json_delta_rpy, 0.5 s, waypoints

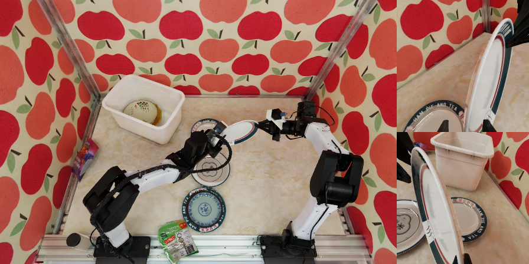R 423 -213 200, 29 91 -29, 95 -24 18, 4. L 378 -58 202, 72 -63 -29, -68 -71 -18, 33. Camera -86 37 946, 54 -1 -84, 0 -100 1

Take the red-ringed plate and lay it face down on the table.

{"right": {"position": {"x": 0.0, "y": 0.0, "z": 0.1}, "grip": 0.00}, "left": {"position": {"x": 1.0, "y": -0.1, "z": -1.8}, "rotation": {"roll": 0.2, "pitch": -0.2, "yaw": -0.5}, "grip": 0.08}}
